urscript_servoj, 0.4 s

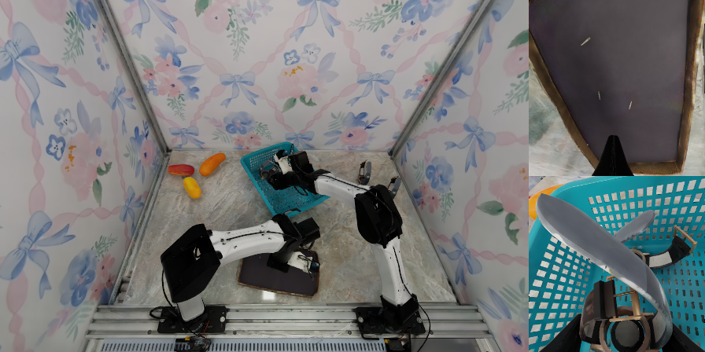R joints 31 131 100 -12 -10 6, 511 36 81, 52 53 -67, 55 -81 -21, 67. L joints -62 98 70 -59 -5 50, 162 34 80, 10 -2 -99, -93 37 -10, 0. Camera -125 106 871, 63 -2 -77, 0 -100 2
servoj([0.5366, 2.2925, 1.7483, -0.2014, -0.1831, 0.1101]) # right
rq_move(71) # right
servoj([-1.0751, 1.7128, 1.2231, -1.0237, -0.0837, 0.8738]) # left
rq_move(255) # left

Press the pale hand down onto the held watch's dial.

servoj([0.5242, 2.3896, 1.7199, 0.0090, -0.0980, 0.1100]) # right
rq_move(86) # right
servoj([-1.0658, 1.7779, 1.1794, -0.9806, -0.0089, 0.9651]) # left
